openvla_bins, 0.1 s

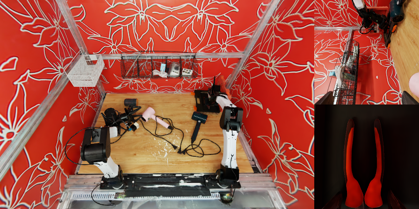R 450 -5 1126, 5 22 97, 100 7 -6, 56. L -114 49 836, 91 -32 27, 1 66 75, 85. Camera 877, -1 -65 -76

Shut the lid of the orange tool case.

128 123 123 128 128 128 148 128 128 128 128 128 128 224
